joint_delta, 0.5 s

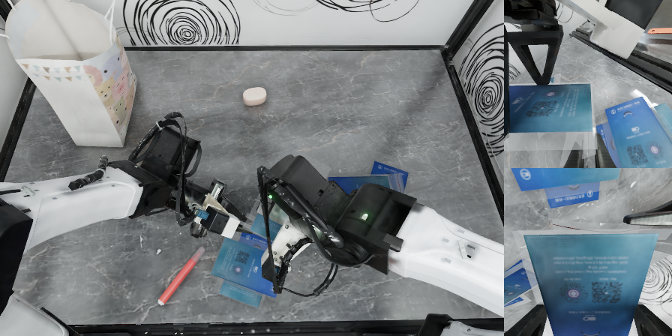R joints 53 78 57 -41 16 -107, 233 -71 152, 50 19 -85, 31 87 38, 79. L joints -32 99 48 -9 65 83, 208 1 114, -29 -88 -37, -81 43 -40, 10. Camera 3 1 721, 47 -1 -88, 0 -100 1

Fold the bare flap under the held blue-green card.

R500500500500500500486 L494493519465500496490
